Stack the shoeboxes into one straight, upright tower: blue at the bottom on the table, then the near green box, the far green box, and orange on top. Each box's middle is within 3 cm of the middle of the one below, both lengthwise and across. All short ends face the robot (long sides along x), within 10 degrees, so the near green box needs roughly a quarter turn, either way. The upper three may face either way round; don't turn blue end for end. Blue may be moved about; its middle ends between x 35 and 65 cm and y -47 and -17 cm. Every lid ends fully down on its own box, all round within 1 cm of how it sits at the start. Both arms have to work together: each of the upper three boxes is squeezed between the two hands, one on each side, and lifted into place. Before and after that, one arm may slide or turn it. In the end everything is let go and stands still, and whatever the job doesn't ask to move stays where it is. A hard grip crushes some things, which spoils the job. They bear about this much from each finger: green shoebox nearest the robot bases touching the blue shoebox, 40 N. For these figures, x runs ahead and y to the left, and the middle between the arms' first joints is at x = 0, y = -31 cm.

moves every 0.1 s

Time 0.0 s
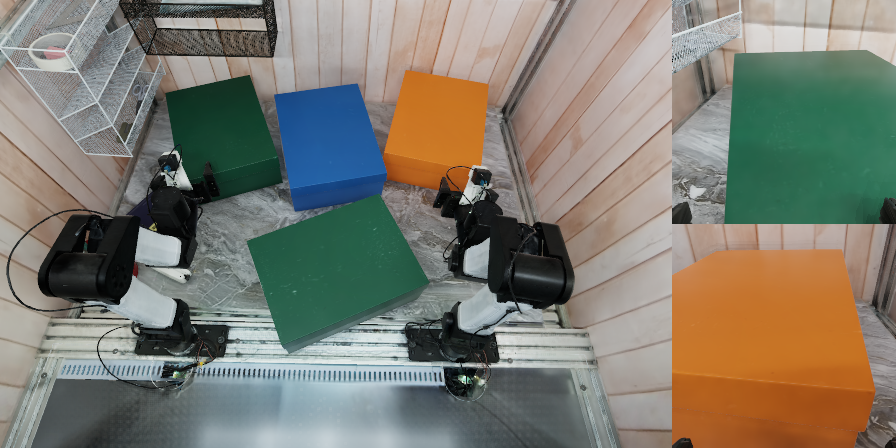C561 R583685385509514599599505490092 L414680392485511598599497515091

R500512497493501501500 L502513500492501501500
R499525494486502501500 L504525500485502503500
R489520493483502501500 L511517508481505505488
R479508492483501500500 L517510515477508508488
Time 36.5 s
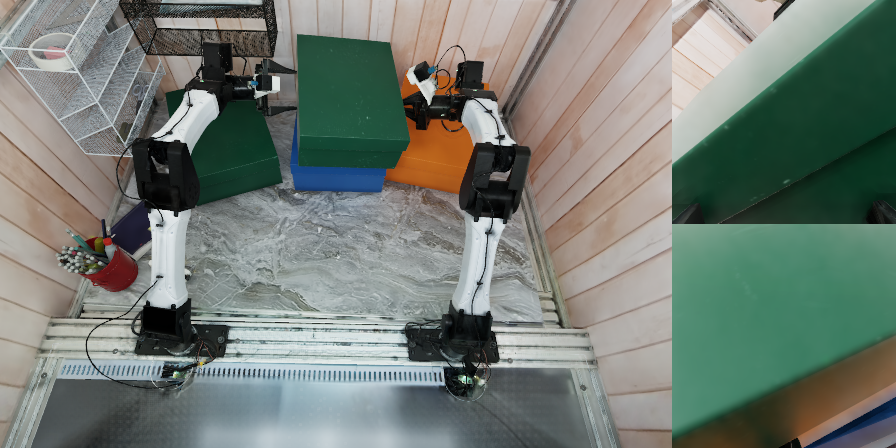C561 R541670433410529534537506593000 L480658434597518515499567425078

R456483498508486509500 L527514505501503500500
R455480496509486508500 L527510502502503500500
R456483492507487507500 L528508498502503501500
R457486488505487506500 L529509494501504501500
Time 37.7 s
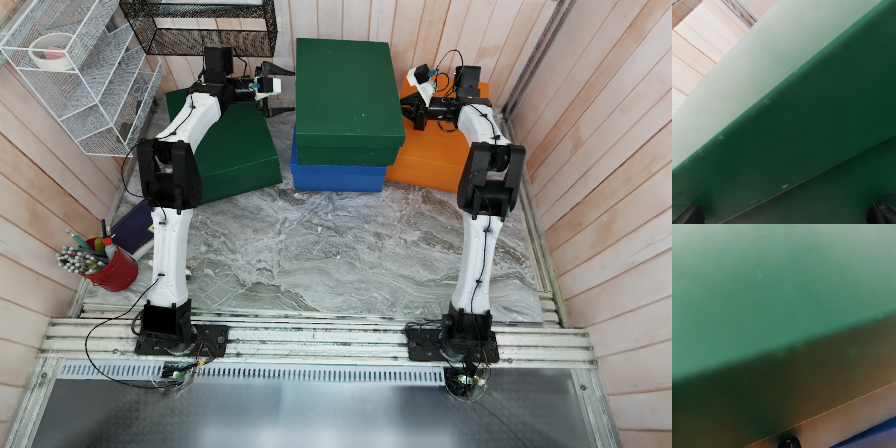C561 R540671436408522533534502594000 L479662438597518518501567426078

R459492482498490502500 L532510487499506500500
R459492482498490502500 L532510487499506500500
R459492482498490502500 L532510487499506500500
R459492482498490502500 L532509487498506500500
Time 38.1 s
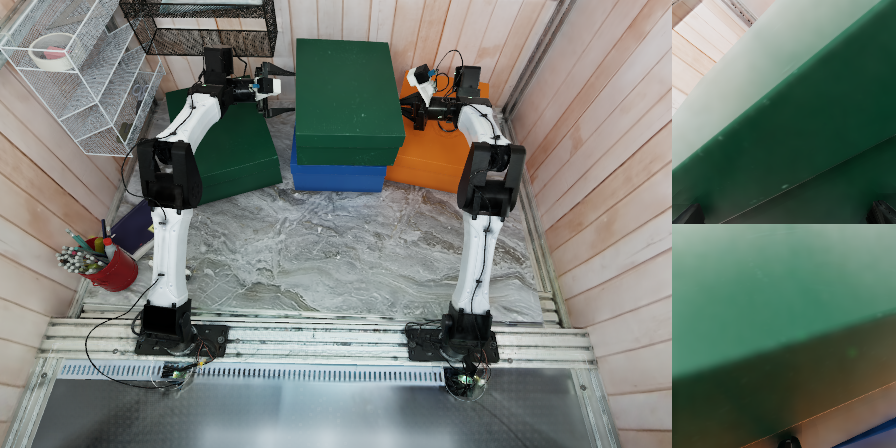C561 R540671435408522533534502594000 L479663438597518518501567426078

R459492482498490502500 L532509487498506500500
R459492482498490502500 L532509487498506501500
R459491482498490502500 L532509488499506500500
R459491482498490502500 L532509488501506500500
R462494485498492501500 L529517490498504501500
R466496488498494500500 L526526491495503502500
R479502493497497498500 L514524495494500503500
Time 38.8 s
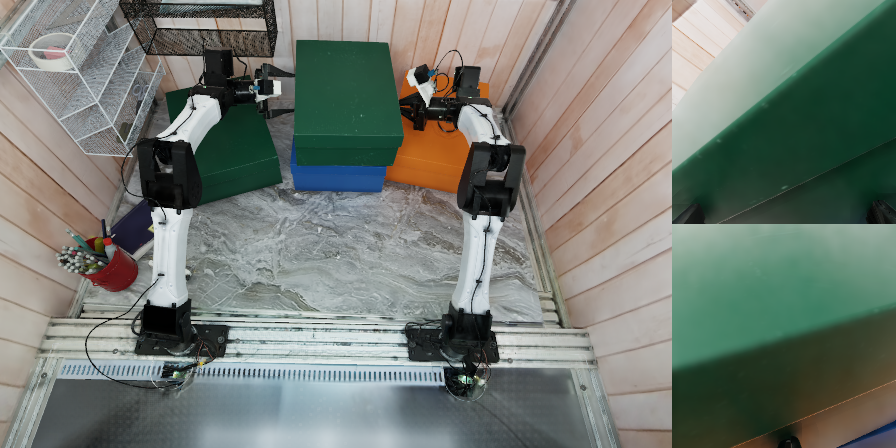C561 R540672435408522533534502594000 L479664439596519519502567426078

R492508498495501497500 L502521499493498503500
R494508498495501497500 L501518499494499503500
R508506501498502497500 L489515500495499503500
R522504504500503496500 L476512501497498502500
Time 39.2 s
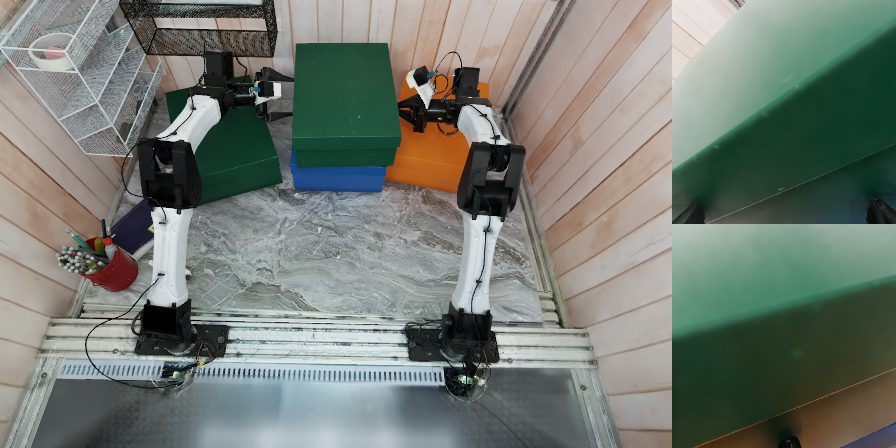C561 R540673434408524532534505594000 L478667438596521519501564423078

R529491502505505495514 L474507498496497503496
R532478499509506494506 L475505495495496503500
R528474496510506494500 L481503494495496503500
R519460487512506492500 L489497489496497503490
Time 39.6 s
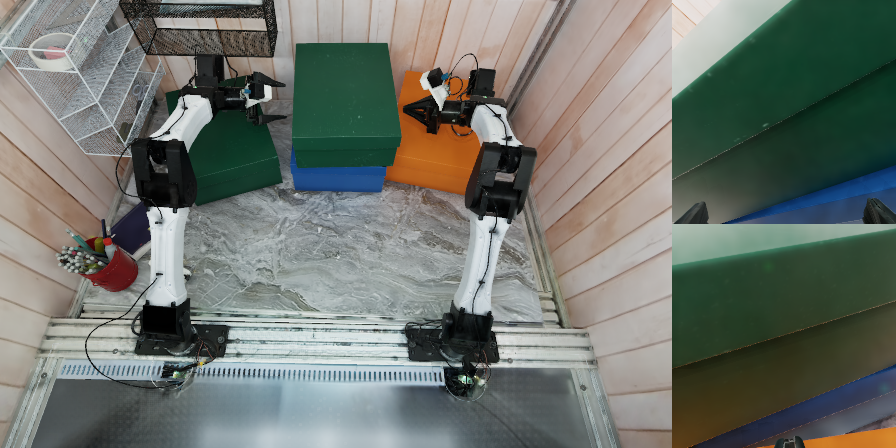C561 R550672433411525537539501592003 L471671438595524519501559419073

R512449482515506490507 L493490486497498503490
R509446479516507489507 L493482485498498504495
R503448478517508488515 L493477486500498504490
R499454477516509487511 L492478486500497504490
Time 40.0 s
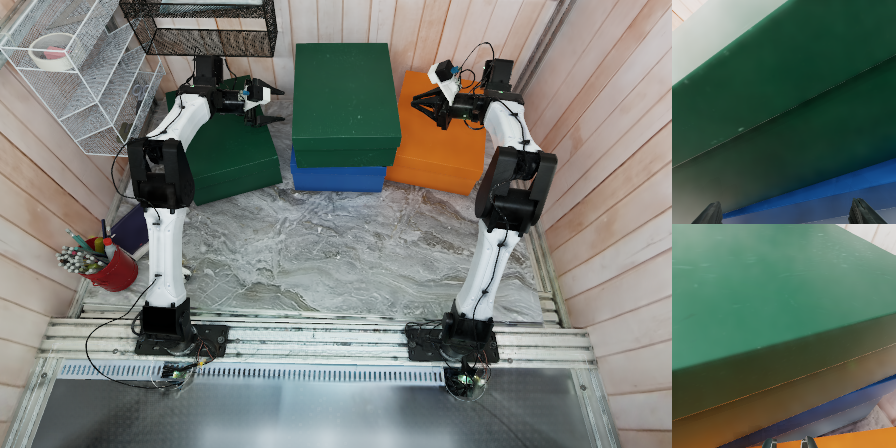C561 R552658425414528544542487590016 L471670434595526517500555417058

R497459479516509487506 L491482488499496504495
R492462480516509486513 L490485488498496504490
R483465478517508486513 L490487490498496505490
R479469477516508486507 L491489490498496505495
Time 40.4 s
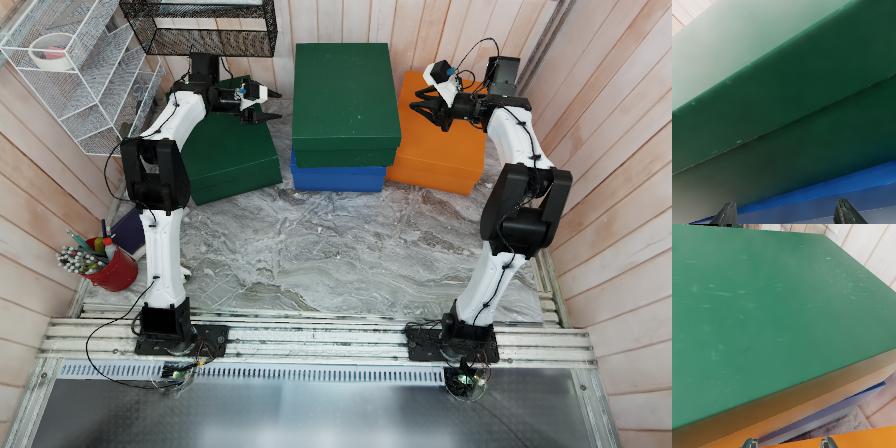C561 R548649415420532551544473586031 L469668431594528517500553415046

R476472478517508487513 L491489489498496505490
R475474480517508487513 L491488489499496505490
R475478482517508487508 L491487489499496505495
R473481483518508488513 L491487489499496505490
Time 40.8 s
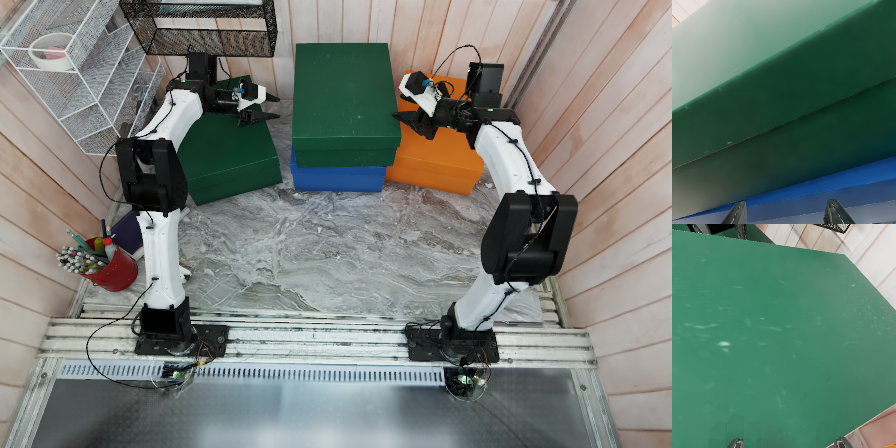C561 R537645406425535556541459581047 L468667428594530517499550413035

R472483484518508488512 L490488489498496505490
R472485485518507489506 L490489489498496505495
R472485487519507490510 L490490488498496506490
R472486488520507491510 L490490487498496506490
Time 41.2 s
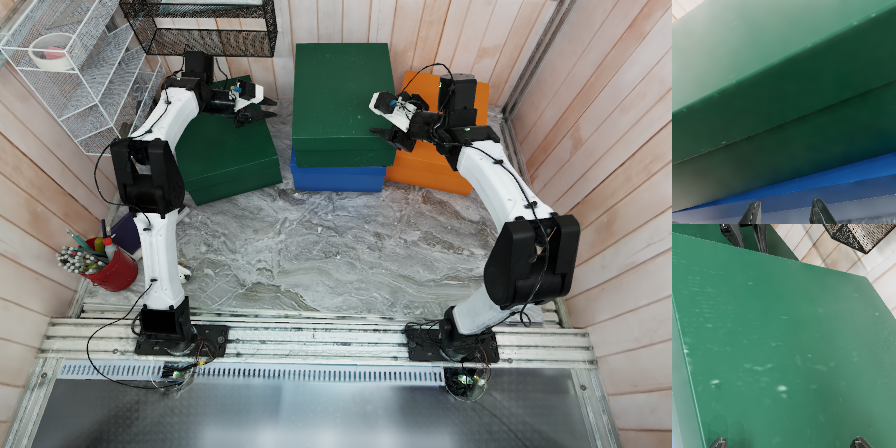C561 R526646399428537558536448577059 L467666426593532517499547412023

R471488489520507492506 L490489486498496506495
R470487490521507493509 L490489485497496506492
R471487492521508494509 L490489485497496506492
R472487493521508494505 L490490485497496506495
